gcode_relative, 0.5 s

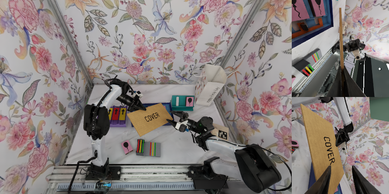R 250 -85 241, 41 91 10, 55 -33 77, 50. L 306 67 233, -30 -86 -41, 7 -45 89, 6. Camera -135 57 881, 64 0 -77, -1 -100 0

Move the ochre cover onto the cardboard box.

T1 G91 G1 X2.0 Y4.7 Z-6.4 A0.1 B0.0 C0.0 S49.9
T2 G91 G1 X13.8 Y19.0 Z5.1 A3.8 B18.0 C17.9 S0.0
